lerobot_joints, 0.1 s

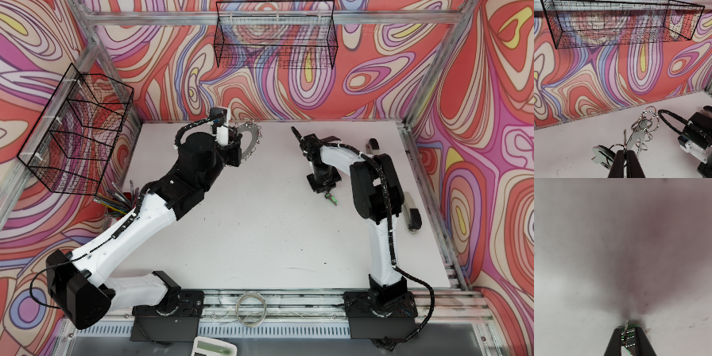R joints 22 125 92 -59 13 4, 382 -188 25, 4 -22 -98, 31 -93 22, 9. L joints -37 68 62 -4 -19 -3, 350 103 364, 93 -31 -19, -31 -95 0, 1. Camera -184 -1 937, 56 2 -83, 1 -100 -2
{"right_j1.pos": 22.1, "right_j2.pos": 125.2, "right_j3.pos": 92.0, "right_j4.pos": -58.6, "right_j5.pos": 12.7, "right_j6.pos": 4.0, "right_grip.pos": 11, "left_j1.pos": -37.3, "left_j2.pos": 67.9, "left_j3.pos": 62.2, "left_j4.pos": -4.4, "left_j5.pos": -19.2, "left_j6.pos": -3.0, "left_grip.pos": 2}

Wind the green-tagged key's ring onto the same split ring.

{"right_j1.pos": 22.2, "right_j2.pos": 125.0, "right_j3.pos": 92.6, "right_j4.pos": -59.2, "right_j5.pos": 12.8, "right_j6.pos": 4.2, "right_grip.pos": 12, "left_j1.pos": -37.3, "left_j2.pos": 67.9, "left_j3.pos": 62.2, "left_j4.pos": -4.4, "left_j5.pos": -19.2, "left_j6.pos": -3.0, "left_grip.pos": 0}
